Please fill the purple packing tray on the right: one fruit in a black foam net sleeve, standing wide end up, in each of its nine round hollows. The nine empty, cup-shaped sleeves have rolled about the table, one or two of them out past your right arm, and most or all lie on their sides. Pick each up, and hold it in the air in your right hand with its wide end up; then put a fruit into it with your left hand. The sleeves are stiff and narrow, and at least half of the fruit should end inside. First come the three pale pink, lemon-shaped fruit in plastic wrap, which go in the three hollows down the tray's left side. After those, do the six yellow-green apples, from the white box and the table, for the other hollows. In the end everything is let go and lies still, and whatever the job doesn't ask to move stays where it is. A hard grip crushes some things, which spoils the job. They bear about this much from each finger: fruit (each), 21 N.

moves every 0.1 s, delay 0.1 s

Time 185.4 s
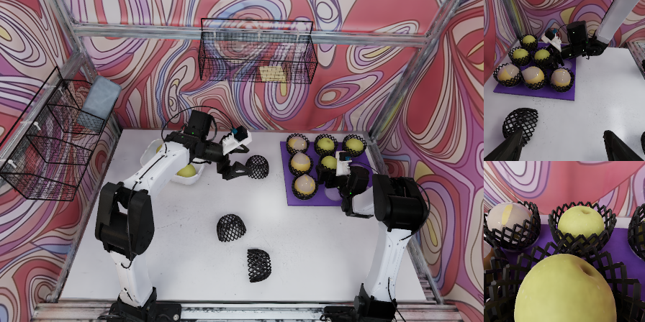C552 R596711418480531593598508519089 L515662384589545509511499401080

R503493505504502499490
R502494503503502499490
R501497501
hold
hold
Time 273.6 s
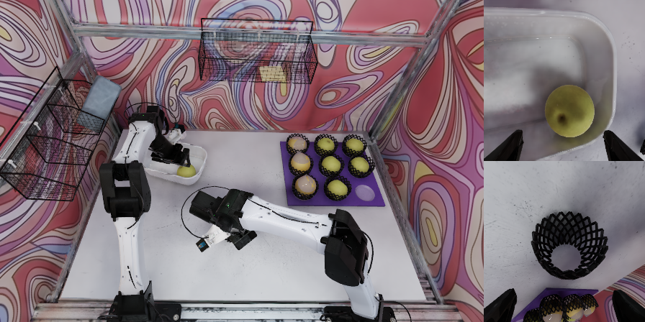C552 R505693345506592540440472575095 L452698408531594515590476464080

R501513518493501514500 L507520501
R500518517494500512500 L509523498
R496519512496499511500 L509516500
R488517505498498509500 L508513500503500501500
R485521499499497506500 L506510500502499501500
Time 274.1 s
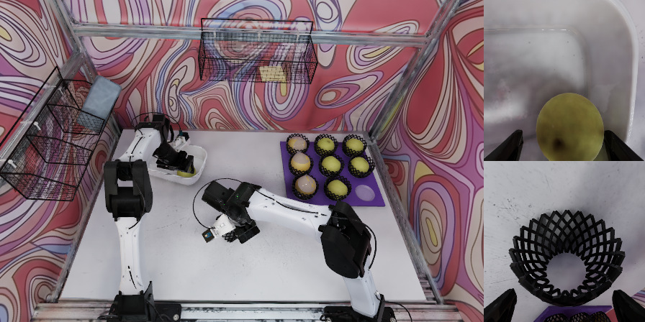C552 R507702352500595531446473580095 L456708407532594513590474465080

R485523499500497503500 L501507500502499502500
R488528499 L499504501502499502500
R491525498 L498501500502499502500
R494519498 L497500499501499503500
R496510498 L497499498501499503500
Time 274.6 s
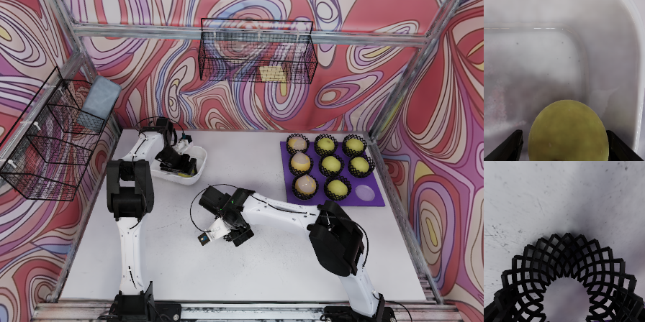C552 R503709352496595531445472579095 L457711407533593514590474464080

R498507498 L497498498500499503500
R500506497 L497498498
R501506497 L497498497
R501506496 L497498498
R501506496 L497498498
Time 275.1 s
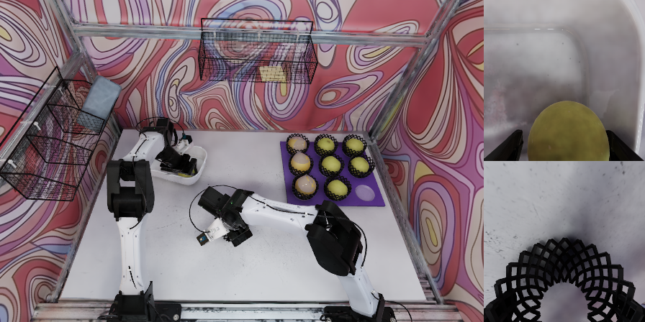C552 R502710352495595532445471579095 L458711407533594514590474465080

R501505497499499500486 L497498499501500502495
R500502498499499500486 L498498499501500501495
R499500500500500500492 L497498499500500501494
R500500500500500500493 L498499499500500500494
R500500500500500500493 L498499499500500500495
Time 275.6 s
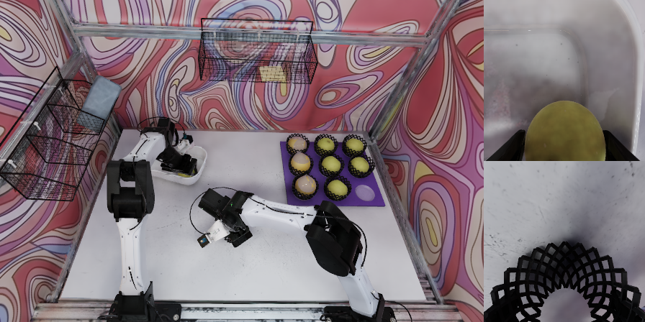C552 R502711351495595531445472578089 L458711407531594515590476464073

L497500500
L497500500
L498500500
R503496501 L498496500
R505493501 L498493501
R509485502499501502490 L498484499497500500500
R513478502498502504490 L498475497495499500500
R516473503496503509490 L500463505499500499500
R516469505495504513490 L503460511503500497500
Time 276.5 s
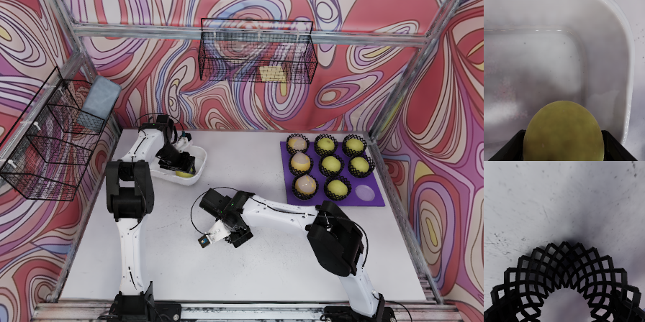C552 R503711351495596529445473579089 L456706407528595514591478465072

R512467508496505515490 L505467513504501497500
R508467512496505520490 L510467509505502495500
R507470513495505524490 L514466506506504494500
R505475511496504521490 L514476503505504494500
R506473513496505522490 L524471502511509490500
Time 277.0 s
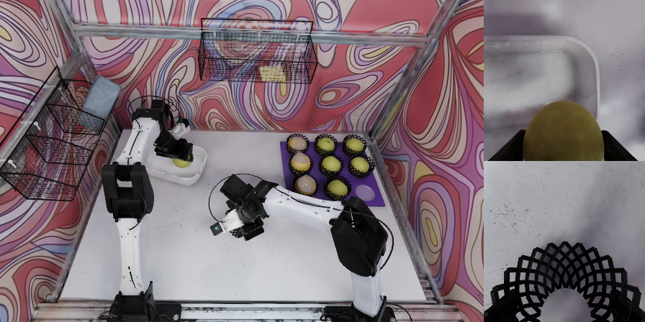C552 R511705354482596521456473586089 L456692410528594519591480464072

R507471514496505524490 L534463503517513487500
R511470514494506526490 L546459498520518483500
R514467517494507527490 L553456497521521481500
R513466519495508528490 L559460496521524480500
R511467516495507529490 L560466494519525480500
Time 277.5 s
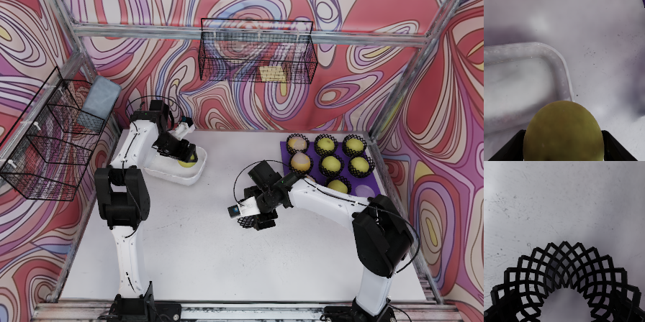C552 R519701359462591515472473592089 L464685406541588524583475451072

R510467514494506529490 L558469492519525480500
R510466515494507529490 L556468491519524480500
R511464516494507529490 L556465491519524479500
R512464515494507529490 L556461491520525479500
R513463516495507529490 L557460490520525479500
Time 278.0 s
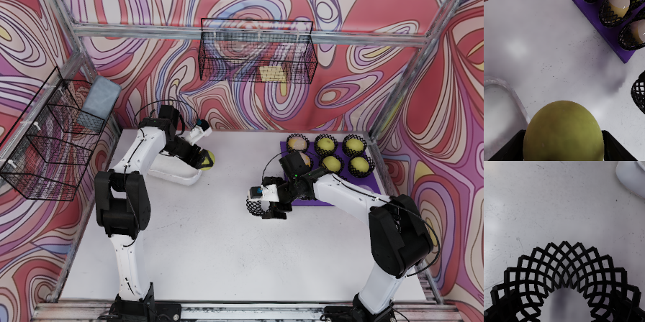C552 R527697366439578512491478597089 L480681400560577522564470429072

R513463516495507529490 L556461487520525478500
R515463516495508528490 L556462485519525478500
R516464517495508528490 L555462484519525478500
R514466514496507525490 L554461484519525478500
R512468512497506522490 L554460482519526477500
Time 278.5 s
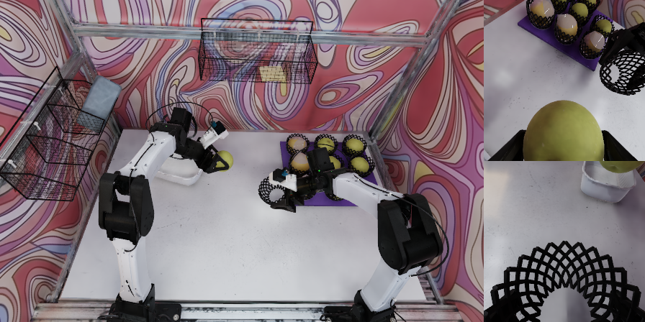C552 R536692373421560515510489599089 L496676394576563515539473412072

R509472509497504519490 L553460481518525478500
R509475508497504516490 L552462480518525478500
R506478506498503514490 L548464481517524479500
R505482504498502511490 L543467483515522480500
R503484503499501509490 L537470486513519481500
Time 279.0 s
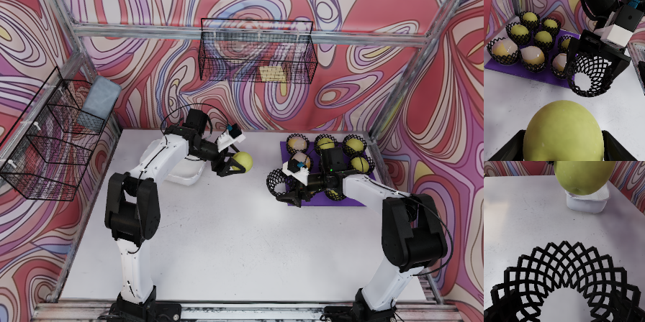C552 R541687376413546518519497598089 L511669388587549503513483402072

R502485503500500507490 L529474491510515484500
R502487503500501507490 L526476494509514485500
R503488503500501506490 L524478494508513486500
R504489503500501506490 L524479495508513486500
R504489503500501506490 L524482494506512487500
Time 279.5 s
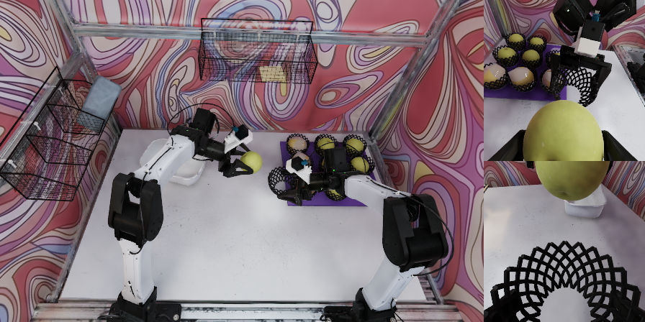C552 R541685377411542519520499598089 L518665384591541497501490400072

R504490502500501505490 L523484495506512488500
R502491502500501505490 L520485496505510489500
R503491503499501505490 L520485496505510489500
R505490504499501506490 L520485495505511488500
R505490504499501506490 L519485496505511488500
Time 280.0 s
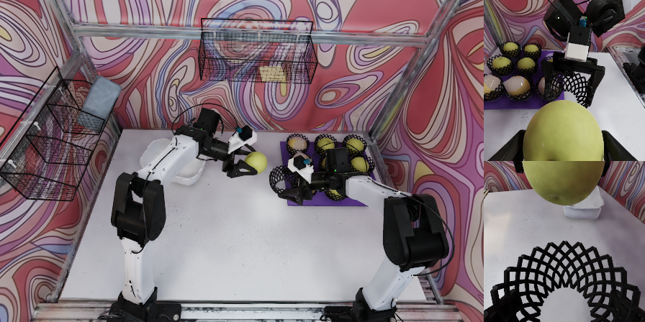C552 R542685378410539519521501598089 L521663383592539494496493400072

R504491503499501505490 L517486497504509489500
R502493502500500504490 L514486497503508490500
R501494501500500504490 L513487497503507491500
R501495501500500503490 L513487497503507491500
R502495501 L513487497503507491500
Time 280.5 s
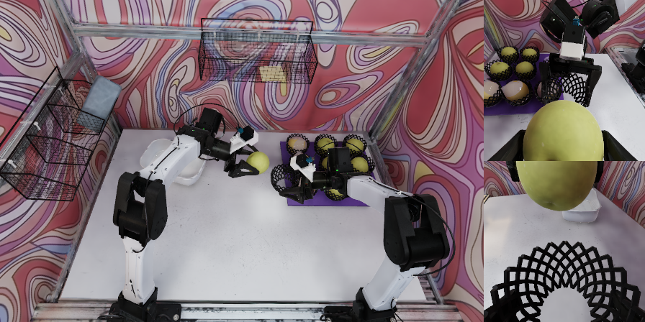C552 R543683378409537520522502597089 L523663383593537492493496400072

R502495501 L512488497502507491500
R501496501 L508491497501505493500
R500497500 L503494498500503495500
R500498500 L501496498
hold
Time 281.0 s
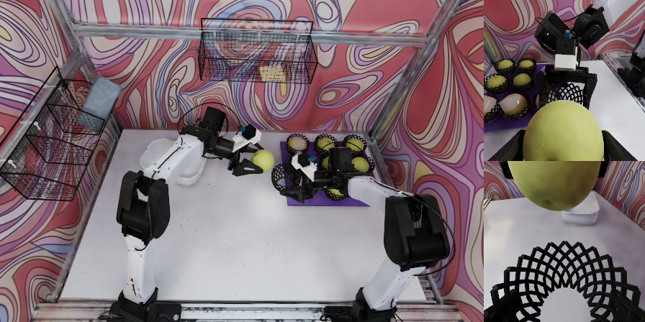C552 R543683379408535520522503597089 L526660382595530487487499401072

hold
L499502500
L499502500
L499502500
L499502500
L499502500
L499502500
L499502500
L499502500
L499502500
L499502499
L499502499
L499502499
hold
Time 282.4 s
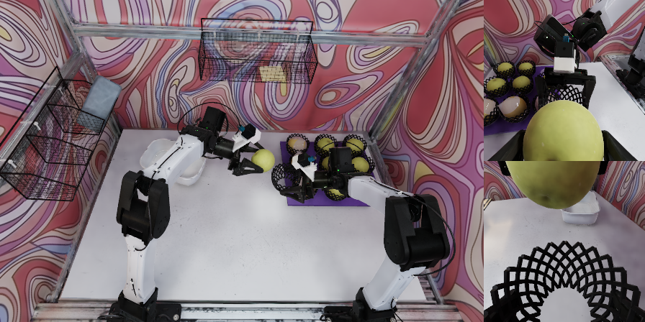C552 R543683379408535520522503597089 L526659382595529486486499401072

hold
hold
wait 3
L506499500501500502500
L511499500501500503500
L523498499501500505500
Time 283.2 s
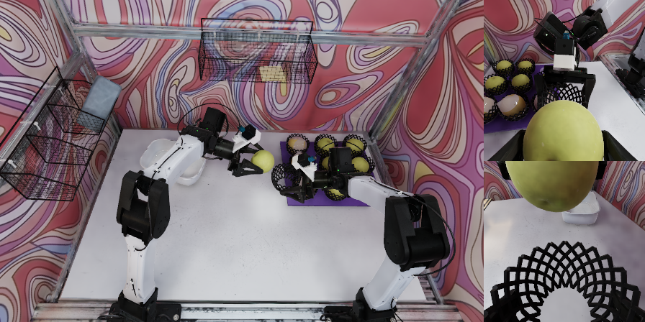C552 R543683379408535520522503597089 L526660382594530486487498401072

L534495499502500506500
L541498500503500505500
L541505501502499504500
L535514505502498502500
L531519510503497501500
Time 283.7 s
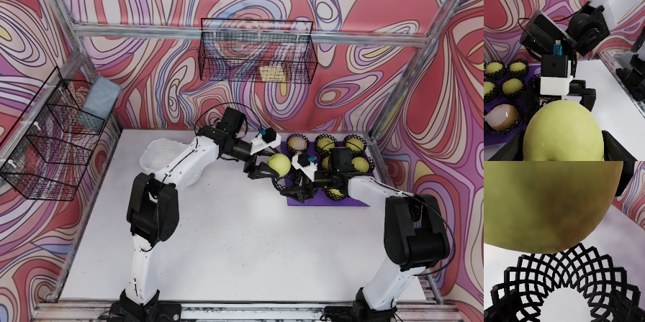C552 R543683379408535520522503597089 L539660378592536484484498401072

L524522510503497500500
L518526506501498500500
L513523505
L508519507
L505511508503499499500
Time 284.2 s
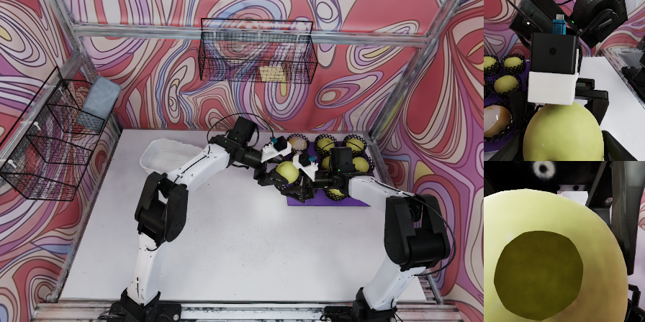C552 R544683379408535520523503597089 L545668377591538485485496401072

L504506507503499499500
L504504507503499499500
L504504506
L504504505
L503504505
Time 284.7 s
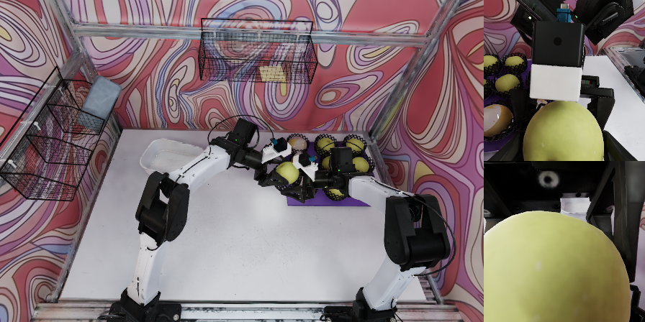C552 R544683379408535520523503597089 L546669378592538486486497401072

L503504504501500500508
L503504503501500500508
L502503502500500500505
R499497500 L501502501
R499496500 L501502500
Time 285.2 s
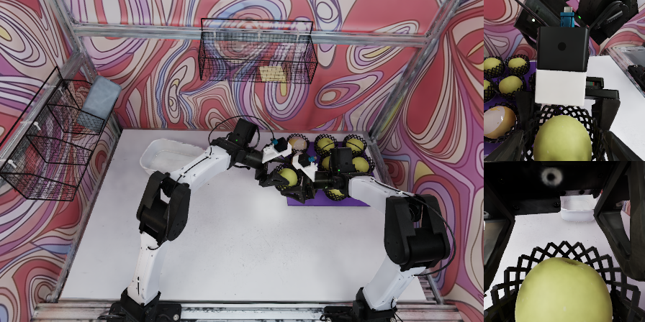C552 R544683379409536521524504597089 L547670379592537487486500401079

R499496500
R499496500 L496498501
R499497500 L491495503
R499497500501499501504 L483491504500498501500
R499497500501499501490 L476488503500497501500
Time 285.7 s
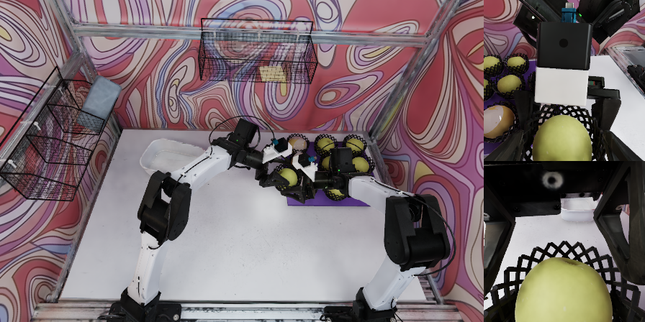C552 R544683379409536521524504597089 L547670379592537487486498401079

R502496501501501502493 L464486505500495501500
R506494502501503502493 L456481505501493501500
R514489505502509504493 L451478503502491502500
R522486506501514506490 L452475501504491502500
R533485508498520507490 L458478499504492502500
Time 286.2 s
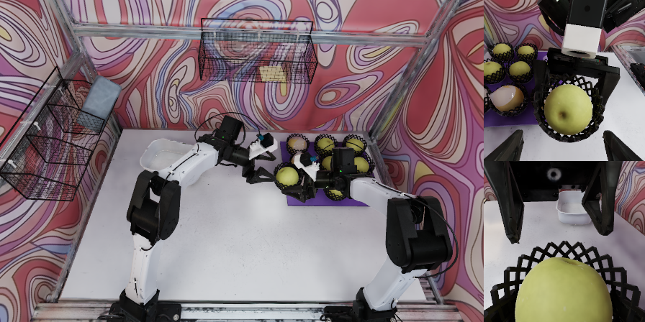C552 R546682379409534525527501596089 L534669383591540493495495400079

R538485510496523508490 L463483499503492503500
R541487511494526508490 L469489499502493503500
R542490511493527508490 L471491498502494503500
R542491511493528508504 L476491497502495503500
R543490512495528507500 L478490497503496502500
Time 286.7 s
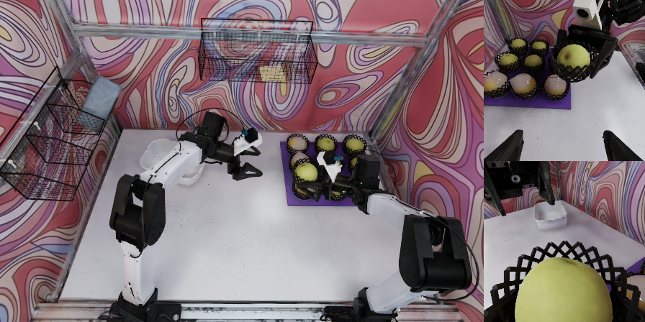C552 R560676380416527547551509585089 L523666385591542502504496400079

R545491513496527507490 L481489496503496502500
R546492513498526507490 L482490496503496502500
R548496513500525507490 L482490496503496502500
R548498511501524507490 L482490497503496502500
R549499511502523507490 L482490497502497502500
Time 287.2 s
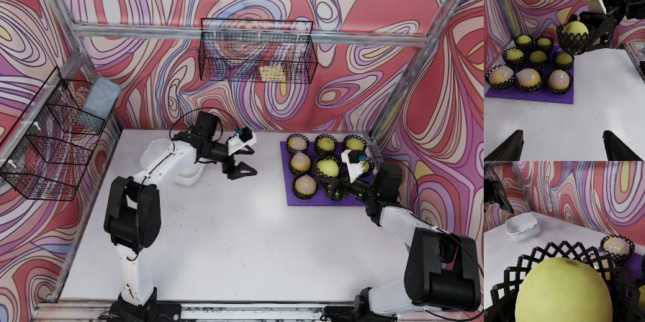C552 R577674383431522569572518567089 L519665385590543505507497400079

R549498511503523506504 L482490497502497502500
R549497510504522506500 L485490496502498501500
R549499510503522506490 L488489495503498501500
R550502509502522507490 L491488494504499501500
R551505510501523507490 L491489494503499500500
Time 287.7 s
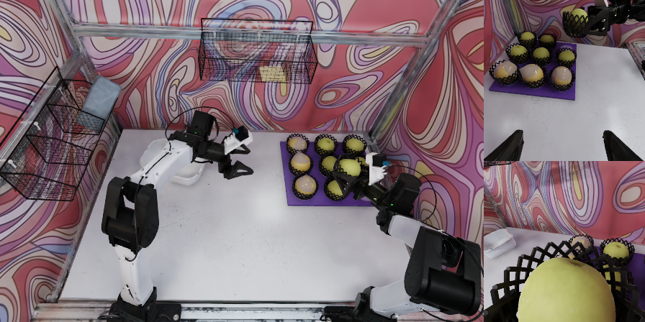C552 R594673385448516584585523548089 L516665386589544507510496401079

R552509510501523508490 L492490494503499500500
R553510509500524508504 L492491494503499500500
R553510508501524508500 L493491496503499500500
R554509507501524508490 L495493498
R553510507501523507490 L498499500
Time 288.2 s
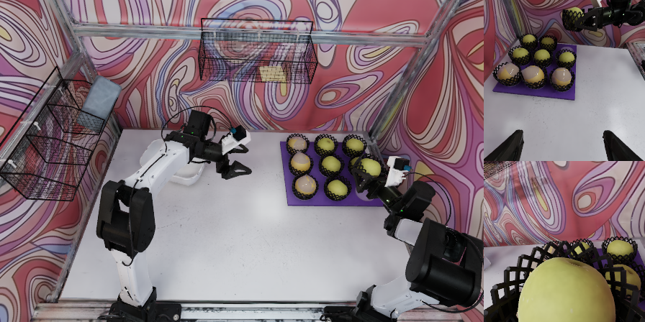C552 R611674387468512594591530527089 L515662385589544509510499401079

R552512507500523507490 L499504500
R544516508499520502490 L500505500
R538518509499517497490 L500504500
R526525511498512489504 L500502501
R518531513497508482500 L500502501
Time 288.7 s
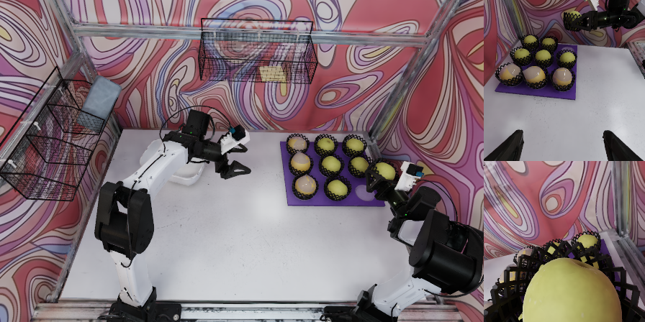C552 R625682388485515598593535509089 L514662384589544509511499401079

R513535513496505478490
R510537513495504476490
R508524511498504481490
R508522510499504483490
R510520509500504484504
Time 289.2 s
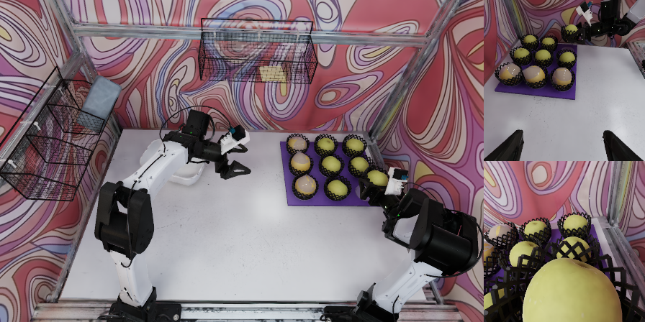C552 R625696390489526596598518506089 L514662384589544509511499401079

R509523509500504486500
R509517508500504489490
R509513508501504491490
R509509507502504492490
R509510507503504493490
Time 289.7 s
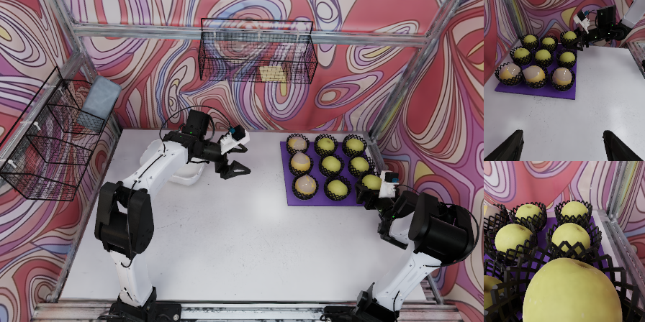C552 R626703391491530595599508507089 L514662384589544509511499401079

R508511506502504494490
R508511506502504495504
R507507506502504495490
R507506505502504496493
R507507505502504496493
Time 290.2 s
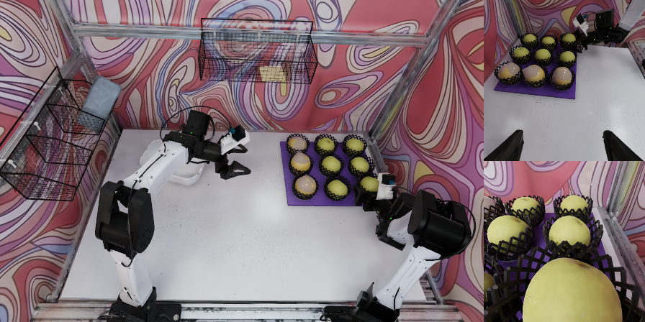C552 R626707391491530595600505507089 L514663385589544509511499401079

R508508505502505497493
R508507505502505497490
R507504504502505497490
R507501505502504497490
R507501504502504497490
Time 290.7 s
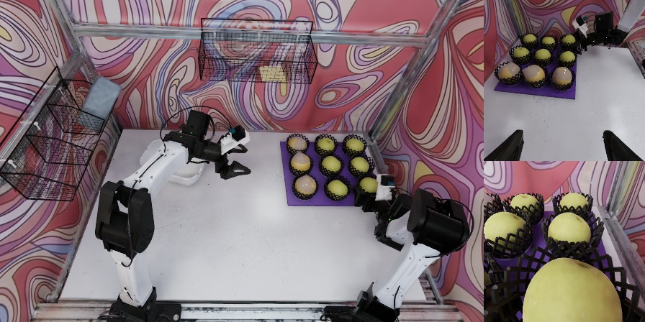C552 R626709391492530595600505507089 L514663385589544509511499401079

R507502504501504498504
R506503503501504498500
R504502502501503499490
R502501501
hold
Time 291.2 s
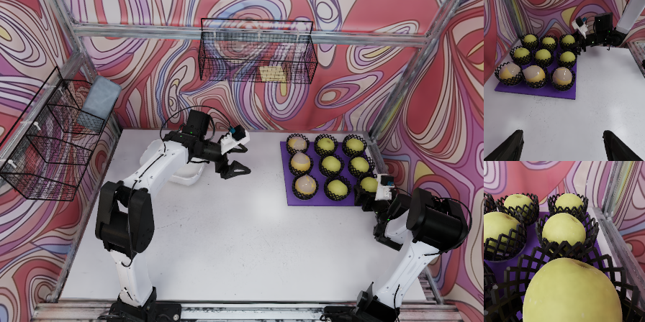C552 R627709392496529596600502504089 L514663385589544509511499401079

hold
hold
hold
R499501499499499500504
R499503500499499501490
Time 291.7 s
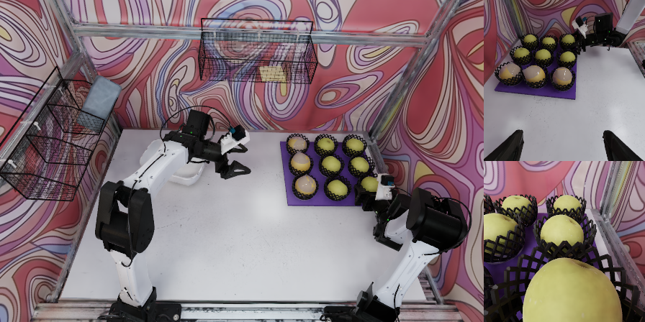C552 R628709393497528596600501503089 L514663385589544509511499401079

R499504499499499501493
R499508499499499501493
R499511499499499501493
R499510500
R499506500
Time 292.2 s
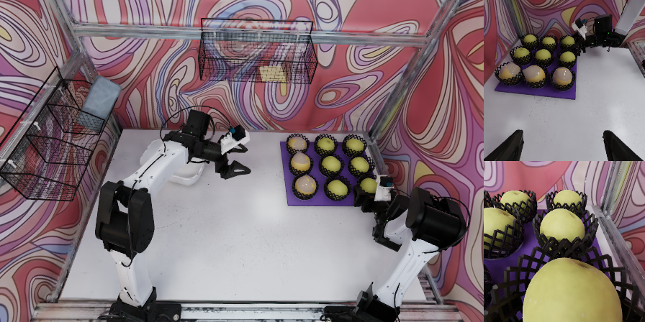C552 R628712392496529596600502503089 L514663385589544509511499401079

hold
hold
R499501500500499500514
R499501500500499500507
R499501500500499500506
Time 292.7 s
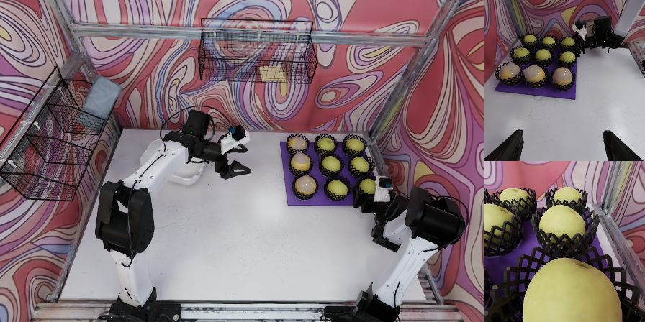C552 R628712393497528596600502503092 L514663385589544509511499401079

R498505498
R498508497497500502500
R498509496497500502500
R500509495497500502500
R501508493497501501500
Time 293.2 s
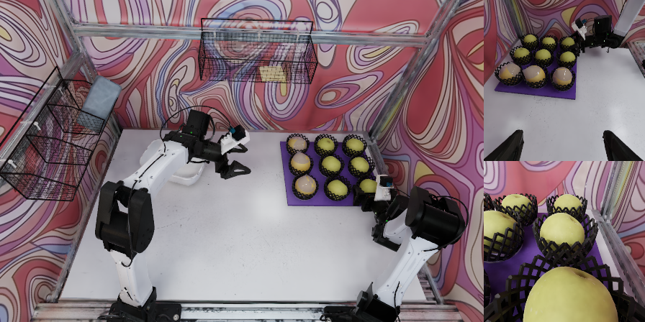C552 R628711393496526596600501504095 L514663385589544509511499401079

R502506488497501501500
R501506483
R501502477
R502495475
R502484475
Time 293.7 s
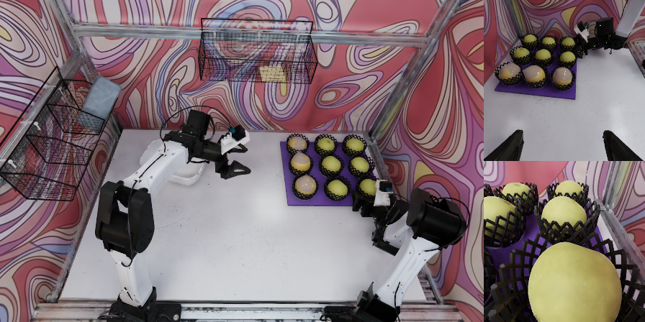C552 R627715388495530595600504504095 L514663385589544509511499401079

R502477475501500499500
R500474476499500501500
R498475477495499503500
R495479477491499505500
R493485476486499506500
